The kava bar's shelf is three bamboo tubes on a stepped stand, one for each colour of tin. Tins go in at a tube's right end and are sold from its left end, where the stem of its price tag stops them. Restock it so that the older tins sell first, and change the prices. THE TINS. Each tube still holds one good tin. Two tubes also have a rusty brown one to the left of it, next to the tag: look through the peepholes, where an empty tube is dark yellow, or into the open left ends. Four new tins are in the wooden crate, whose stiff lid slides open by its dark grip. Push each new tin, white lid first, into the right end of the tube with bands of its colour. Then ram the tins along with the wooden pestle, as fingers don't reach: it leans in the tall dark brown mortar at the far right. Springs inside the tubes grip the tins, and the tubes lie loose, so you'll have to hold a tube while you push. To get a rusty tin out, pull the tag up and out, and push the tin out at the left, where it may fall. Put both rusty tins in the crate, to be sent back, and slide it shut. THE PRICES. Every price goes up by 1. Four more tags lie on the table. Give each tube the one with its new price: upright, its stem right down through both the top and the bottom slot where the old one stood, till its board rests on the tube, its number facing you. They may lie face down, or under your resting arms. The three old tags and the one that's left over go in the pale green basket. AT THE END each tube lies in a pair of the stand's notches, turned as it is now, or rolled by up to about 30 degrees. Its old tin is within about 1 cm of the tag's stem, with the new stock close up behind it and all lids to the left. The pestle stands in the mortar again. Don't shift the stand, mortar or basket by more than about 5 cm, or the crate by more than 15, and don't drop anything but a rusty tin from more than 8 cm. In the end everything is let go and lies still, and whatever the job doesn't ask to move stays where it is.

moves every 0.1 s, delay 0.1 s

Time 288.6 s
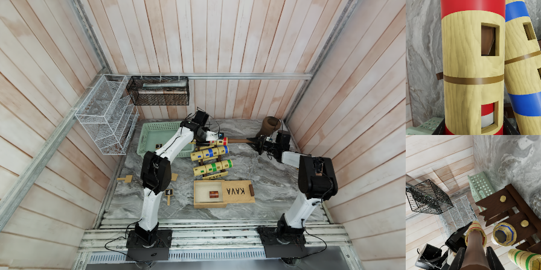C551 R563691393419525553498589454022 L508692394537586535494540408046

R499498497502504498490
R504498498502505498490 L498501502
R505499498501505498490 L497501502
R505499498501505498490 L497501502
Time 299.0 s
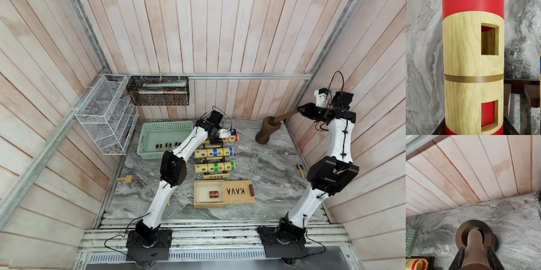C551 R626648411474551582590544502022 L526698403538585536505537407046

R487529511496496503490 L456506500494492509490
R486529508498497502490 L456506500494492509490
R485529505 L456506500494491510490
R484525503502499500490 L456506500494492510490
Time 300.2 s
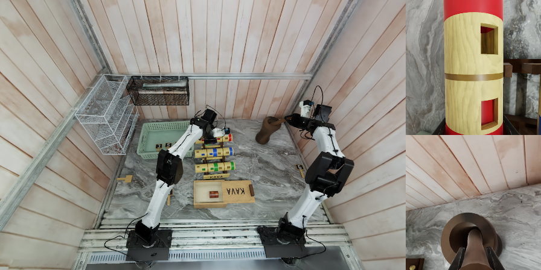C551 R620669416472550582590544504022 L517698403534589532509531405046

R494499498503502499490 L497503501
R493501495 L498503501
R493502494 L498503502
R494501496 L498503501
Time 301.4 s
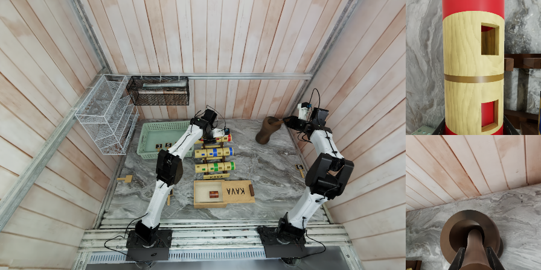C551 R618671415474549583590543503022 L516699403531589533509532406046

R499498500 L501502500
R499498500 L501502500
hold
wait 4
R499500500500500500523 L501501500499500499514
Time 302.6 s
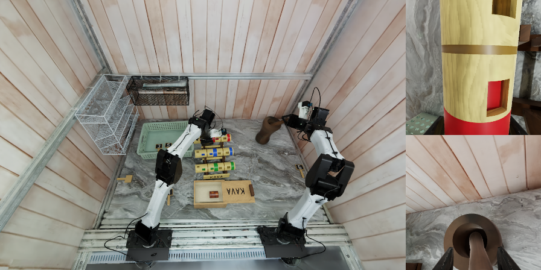C551 R618668415475546585591542505043 L510701403523591533511532406058

R500509499497500501500 L520493499502504492500
R505501487498502501500 L514478497504503492500
R511494475499504500500 L507468493505502493500
R511492476500504500500 L502468491504501495500
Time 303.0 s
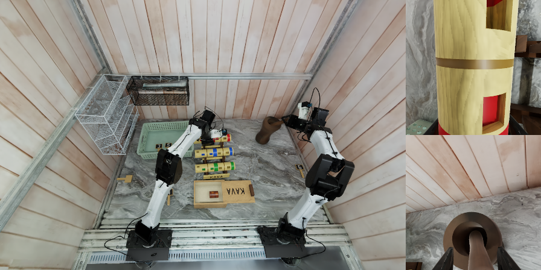C551 R617670413474547584591542504043 L512702403526591532510530405058

R515481472502505499500 L496452489506501495500
R517478468503506499500 L492442486507500494500
R513488475501505500500 L493450488506500495500
R509494485500503500500 L481460490504501495500
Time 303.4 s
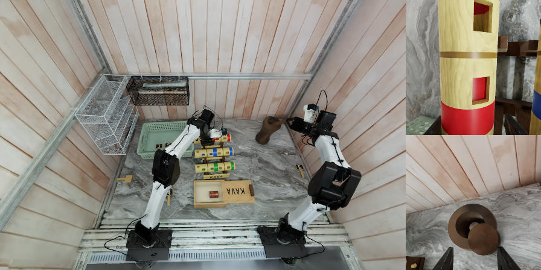C551 R621663403480545587591541500043 L511694400529589535510533406058

R505501496 L469472491502502494500
R505507499 L462480492500502495500
R504508499 L457478497502502494500
R504508499 L459475499504503493500
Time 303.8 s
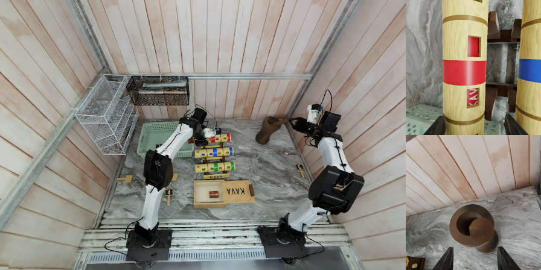C551 R621661402480544588591540500043 L500692398532589532512529405058

R503507499 L462477495504504493500
R503507499 L462479495504505492500
R503506500 L463481496504506492500
R502505501 L465483496504506492500
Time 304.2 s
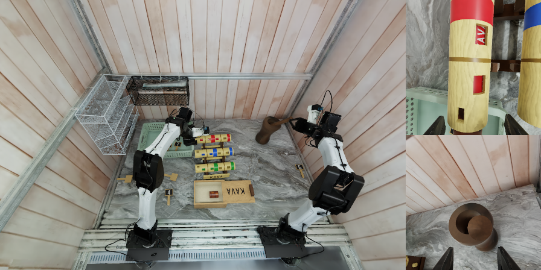C551 R621662402481545587591541499043 L488692397536589530513527405058

R501504501 L479483497504505494500
R500504502 L493490498504505495500
R500503501 L503495501504505496500
L506500501504504496500
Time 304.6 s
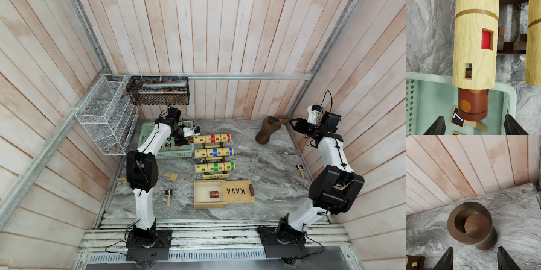C551 R622663402480546587591542499043 L479693398540587529512526404058

L505498501504503497500
L506500502503503497500
L507499502503502497500
L508500503502502497500
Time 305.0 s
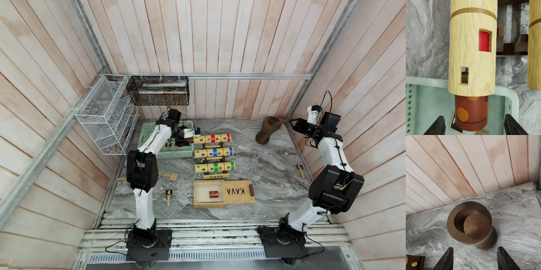C551 R622663402480546587591542499043 L480695398541586530511528405058

L508503501501502498500
L510504501
L511507501
L510508500
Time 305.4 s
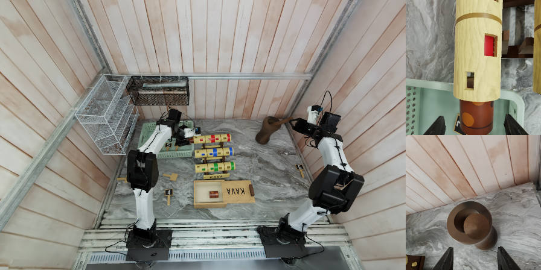C551 R622663402480546587591542499043 L482695400542585531511530405058

L507506500
L505504499
L504503498
L504503498
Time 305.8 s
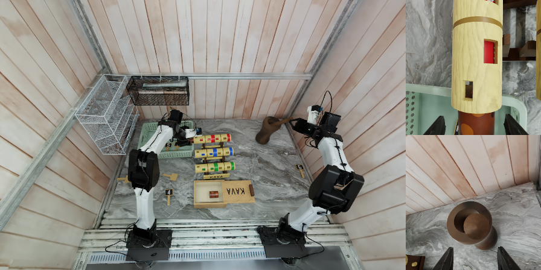C551 R622663402480546587591542499043 L482696400542585531510530405058

L504503498
L504502497
L503502497
L503502498
L502501499
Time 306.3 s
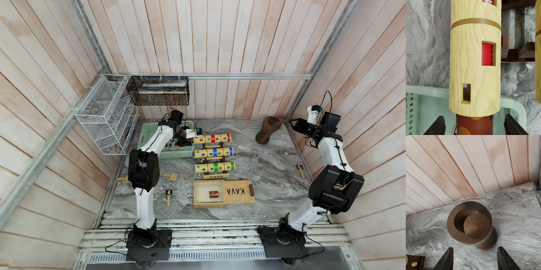C551 R622663402480546587591542499043 L483697400543585531510529405058

hold
hold
hold
hold
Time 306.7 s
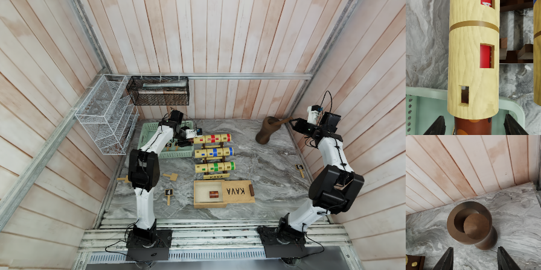C551 R622663402480546587591542499043 L483697400543585530510529405058

L499502502500501499500
L498504504500503498500
L498504504501503498500
L498501504501502499500
L497496504
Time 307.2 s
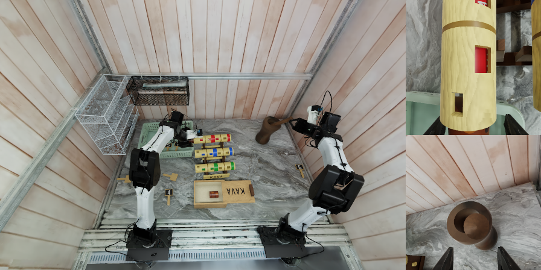C551 R622663402480546587591542499043 L485699399546584528509527404058

L496495504
L496495504
L496495504
L496495504
L496496504
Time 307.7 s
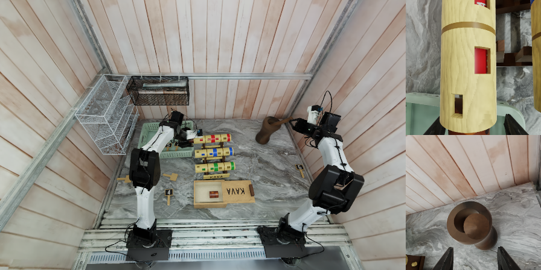C551 R622663402480546587591542499043 L484699400546584528508527404058

L498496503
L499497501
hold
hold
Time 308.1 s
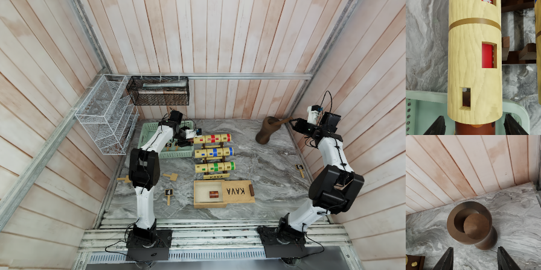C551 R622663402480546587591542499043 L484698401546584529508529405058

hold
L500500500500500500465
L500500500500500500465
L500500500500500500482
L500499500500500500490
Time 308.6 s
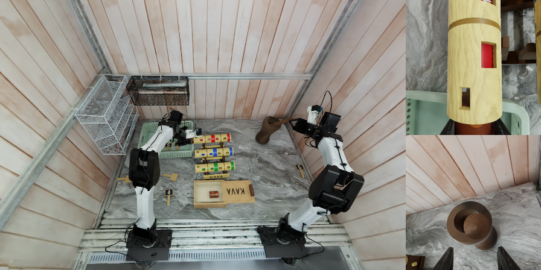C551 R622663402480546587591542499043 L484699400546584529508529405034

L501499500500500500490
L501499500500500500490
R491505490496499498500 L494500499
R481511479492498496500 L487499499
R474516469487497495500 L481500498
R477509473490498495500 L483500498
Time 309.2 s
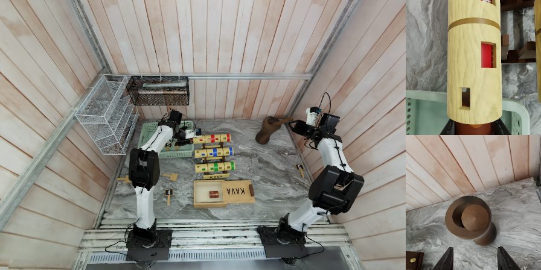C551 R620666399480549585591541498044 L483699401546584529508529404034

R477506471489498494500 L481500496
R477512467487499494500 L479500494500498500490
R473519461484499494500 L474499493500497500490
R471521458483498493500 L476496487500492500490
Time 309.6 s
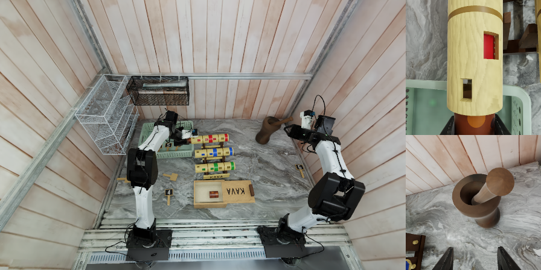C551 R612669392479558579593536498044 L477700400546584528509527404034

R472521457482498493500 L482492482501488499490
R474521458482499492500 L489487479502485498490
R474522457482499492500 L490484483503482498490
R475523455481499492500 L490485487503480498490
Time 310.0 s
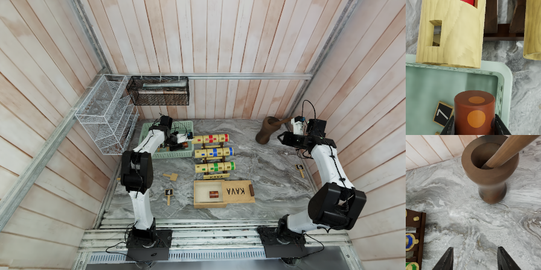C551 R603673382480569569595530497044 L471702394545585529519522404034

R476523455481499492500 L490489487502479499490
R477523454481499492500 L491492486501479499490
R477524454481500492500 L493492485501478499490
R478523453481500492500 L494492485501478499490
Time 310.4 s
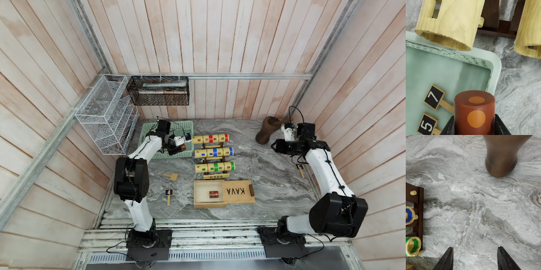C551 R593679371482580557597523498044 L468702388540585535536520409034

R478522453481501492500 L497492485502478498490
R479522453481501492500 L499492485502478498490
R480522453480502492500 L498492485502478498490
R481522453480502492500 L500492485502478499490
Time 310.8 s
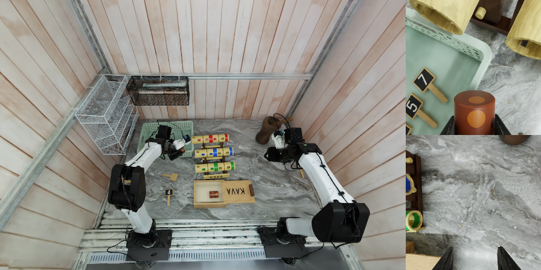C551 R583685360484589544599517501044 L468702382535585539553517417034

R482522452480502491500 L500493485501477499490
R483522451481502491500 L500494484501477499490
R484521451481503491500 L500495484501477499490
R484520451481503490500 L500495483501476499490
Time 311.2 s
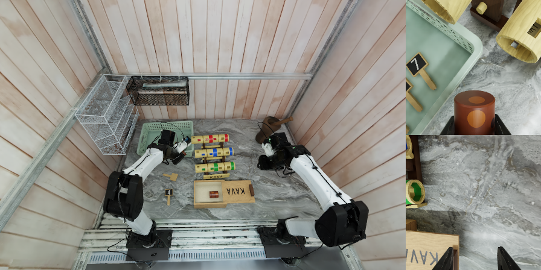C551 R574691349488595529599512503044 L469702376528586542567514427034

R485519452481503490500 L501495484502476499490
R486520452481503489500 L501495484502476498490
R487521452480503489500 L500496484502476498490
R487523452480503488500 L500496483502475498490
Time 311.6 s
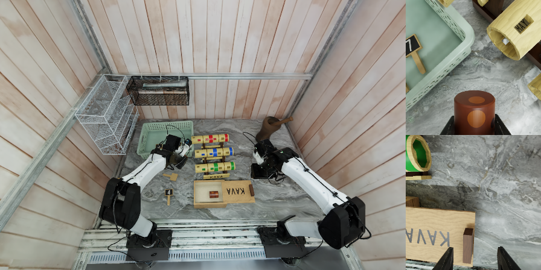C551 R564695338491598515600508505044 L472702369521587544579511440034

R496517463484504489500 L501497479501473498490
R506510475489505491500 L502498475500470498490
R512504484493505492500 L501500472499467499490
R513503487494504493500 L500502470498465499490
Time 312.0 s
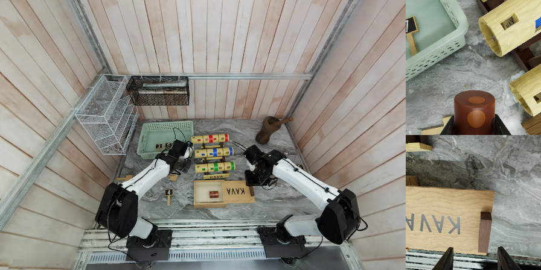C551 R559699331495600505600505505044 L476701363515587546590507457034

R513503488494503493500 L498503470497465499490
R513503488495502493500 L496502471498465499490
R511503489495501493500 L495501474499466500490
R509503492496501495500 L496499477500468501490
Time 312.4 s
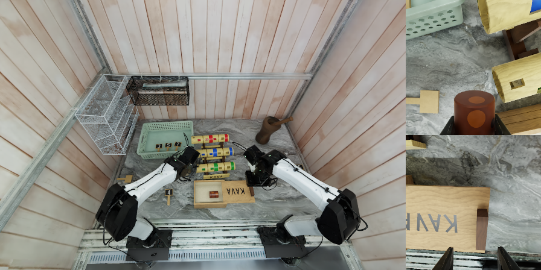C551 R560699330497600503600502502044 L481703353506590544598502482034

R506502494497500497500 L498497481500469501490
R502501497 L499498483500470501490
L499500482499471502490
L499501481499472503490
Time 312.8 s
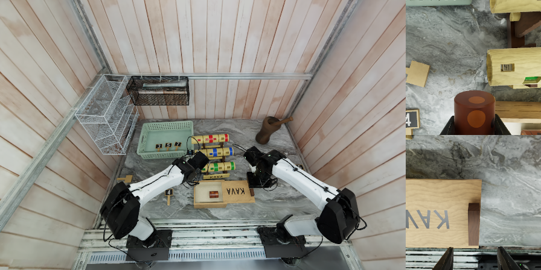C551 R562700328501600500600499502044 L485702347498591541600499507034

L500501481499472503490
L501501482499472503490
L503501481499470504490
L505501480499469504490
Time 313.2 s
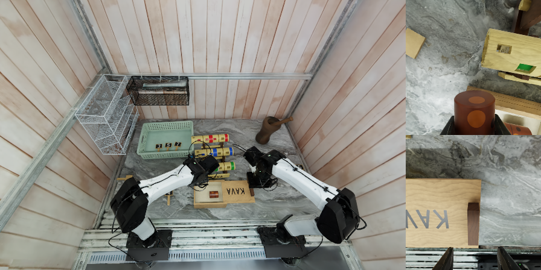C551 R562700328501600500600499502044 L491703341492593535595497530034

L505501480499470504490
L502501480499471505490
L499502481498473505490
L498503481498476505490
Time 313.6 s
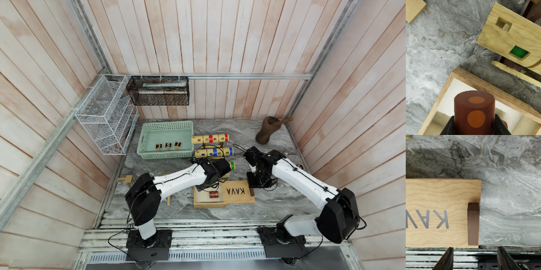C551 R562700328501600500600499502044 L499703337487595530584495553034

L495508482498480505490
L492511484498484506490
L490512487498488507490
L489511491499492507490
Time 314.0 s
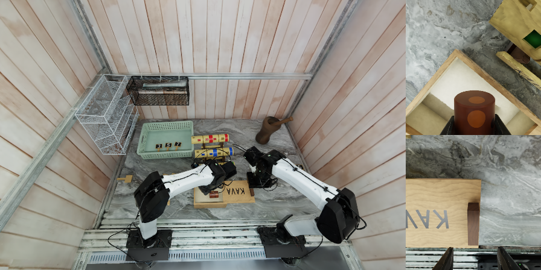C551 R562700328501600500600499502044 L502706333483596524573495568034

L489509493500495507490
L488509494500497507490
L488510495501499507490
L488512495501499507490
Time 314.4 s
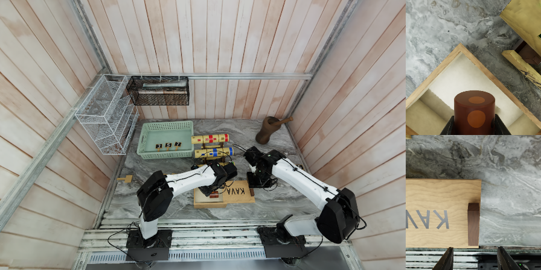C551 R562700328501600500600499502044 L503708333483596522569496572034

L486514495500500507490
L485512494500500508490
L485509494500500508490
L485507495500500508490
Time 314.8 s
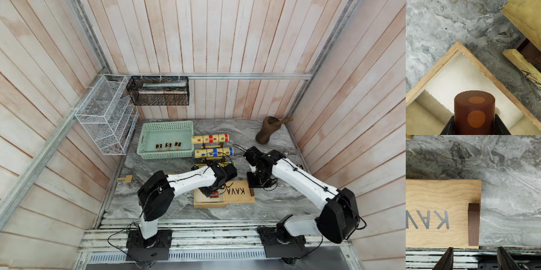C551 R562700328501600500600499502044 L504710333483596522569495572034

L485506494500500508490
L485506494500500508490
L485506494500500508490
L486505495500500508490
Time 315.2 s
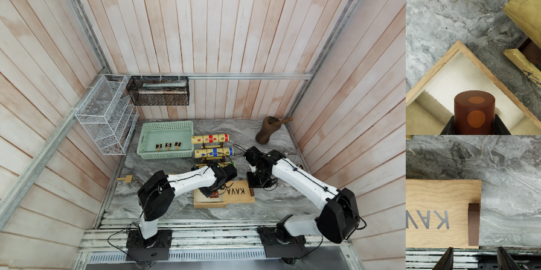C551 R562700328501600500600499502044 L503710332482596522569496572034

L488502498501500507490
L491500500501500505490
L493499500501500503490
L496499500
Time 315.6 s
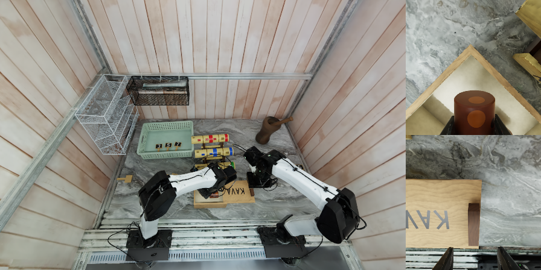C551 R562700328501600500600499502044 L501712331477595522569499572034

hold
hold
hold
hold
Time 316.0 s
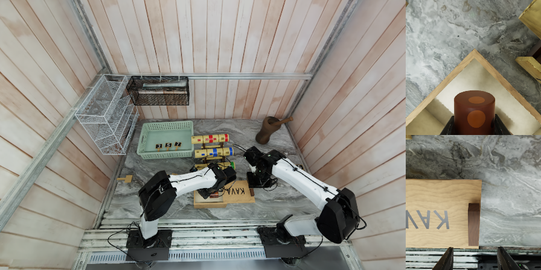C551 R562700328501600500600499502044 L500712331476594523569500572034

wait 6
L501503500
L501508500
L501511500
L502513501
L504512502
L505513502
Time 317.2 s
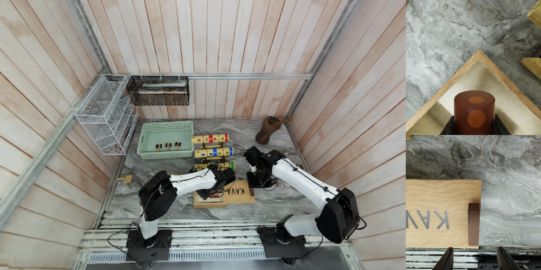C551 R562700328501600500600499502044 L499714331475594522569501572034

L504513502
L504515501
L503515501
L504516501
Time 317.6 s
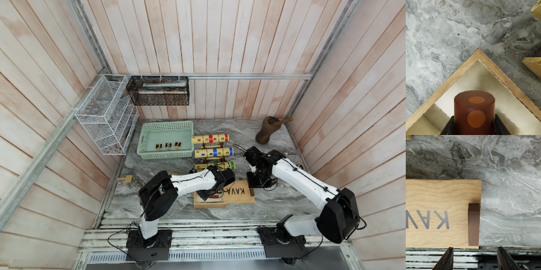C551 R562700328501600500600499502044 L499716331476594523569500572034

L504515501
L504515502
L503516501
L503516501
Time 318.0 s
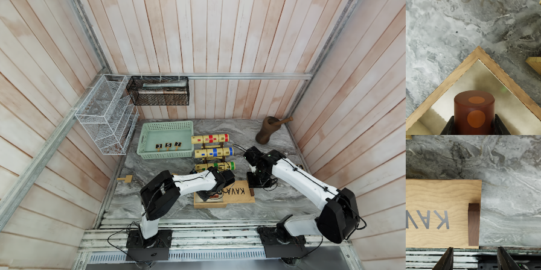C551 R562700328501600500600499502044 L499718331476594523569500572034

L503513501
L503510502
L503507501
L503507501
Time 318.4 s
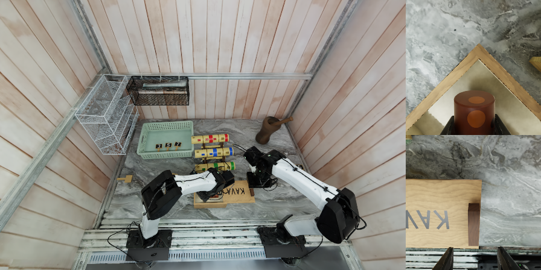C551 R562700328501600500600499502044 L499720331476594523569500572034

L502507501
L502507501
L501506500
L501503500
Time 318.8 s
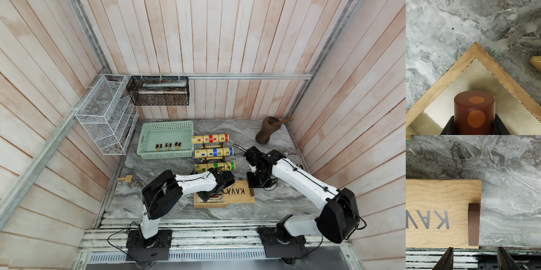C551 R562700328501600500600499502044 L499721331476594523569500572034

hold
hold
hold
L500500500500500500514
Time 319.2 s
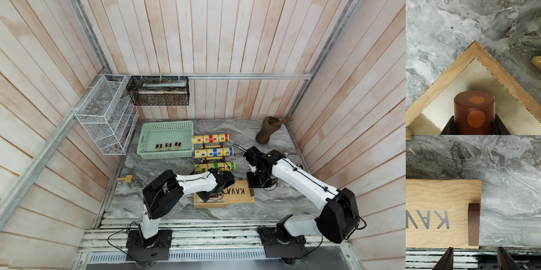C551 R562700328501600500600499502044 L500722331476594523569500572034

L500500500500500500513
L501500500500500500510
hold
hold
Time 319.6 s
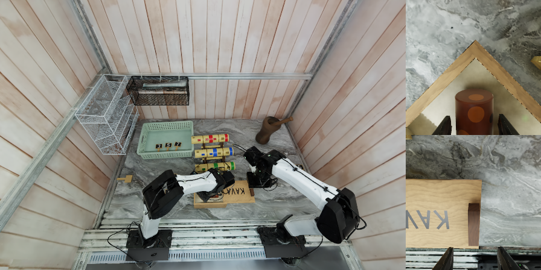C551 R562700328501600500600499502044 L500722331476594523569500572046

hold
R500499500 L501495500
L501490500
L500486500
L500482500
L499480499
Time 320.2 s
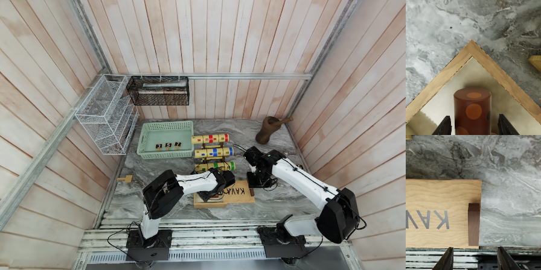C551 R562700328501600500600499502044 L500721331476594523569500572046

L498478499
L498476499
L498474499
L498467499
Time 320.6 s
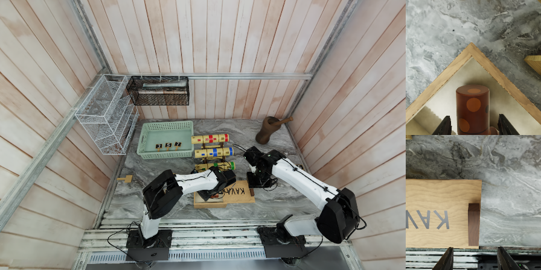C551 R562700328501600500600499502044 L500718331475594522569502572046

L498462499
L496456499501506498500
L493454498501511499500
L489464497501519500500
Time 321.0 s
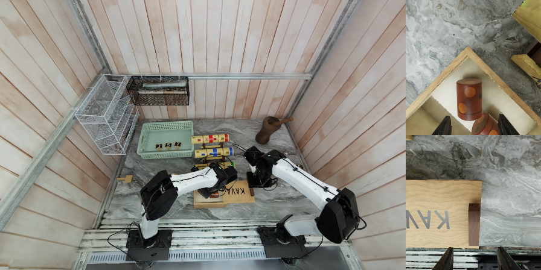C551 R562700328501600500600499502044 L501710332477594523570500571046

L489475497501524500500
L488486498502527501500
L489493500502529501500
L493494503503530500500
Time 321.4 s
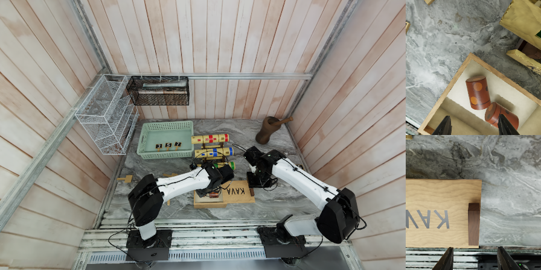C551 R562700328501600500600499502044 L497704330482595526583501556046

L496493505504530498500
L498492505504530497500
L498492506505530497500
L498493507504530496500
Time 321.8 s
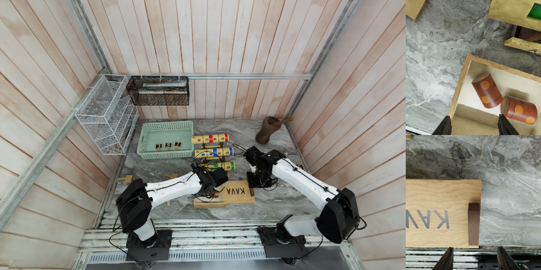C551 R562700328501600500600499502044 L494705329490594531596501526046

L498494506504530496500
L500494505503530496500
L502493505503531495500
L502493505503531495500
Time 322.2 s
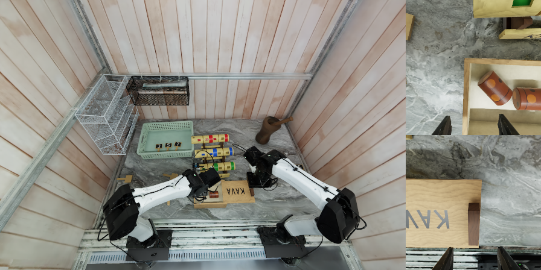C551 R562700328501600500600499502044 L491705329498594533600502503046

L502493504504531495500
L503493503504532495500
L504493503504532495500
L504493504504532494500
